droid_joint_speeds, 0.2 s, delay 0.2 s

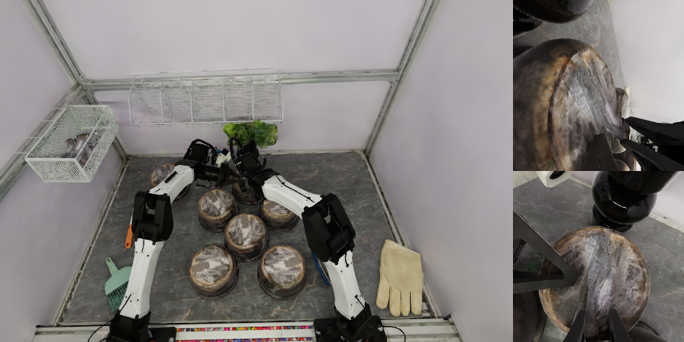R joints 34 121 98 -27 17 5, 490 -37 115, 67 9 -73, 31 -93 17, 23. L joints -16 148 128 -35 64 -20, 520 7 95, -1 -94 -35, -28 -34 90, 0. Camera -135 -46 893, 66 -1 -76, -5 -100 -2

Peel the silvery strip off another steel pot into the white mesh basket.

[0.00, -0.02, -0.04, 0.03, 0.00, 0.02, 0.82, -0.01, -0.03, -0.05, 0.06, 0.02, -0.03, 1.00]
